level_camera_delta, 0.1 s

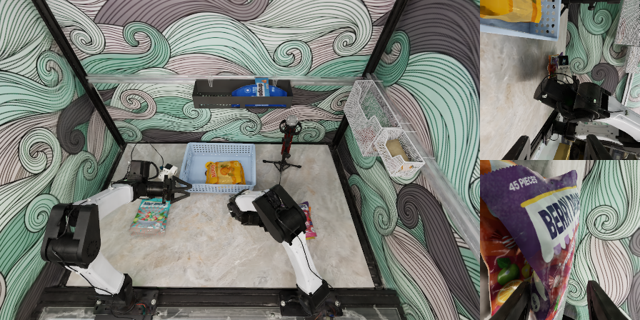R 187 845 398, 90 39 16, 38 -92 12, 46. L -200 740 463, 95 29 14, 29 -96 7, 46. Camera 912, 0 77 64, 100 0 0

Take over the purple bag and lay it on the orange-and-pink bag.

R473507497503501504501 L500500500500500500501
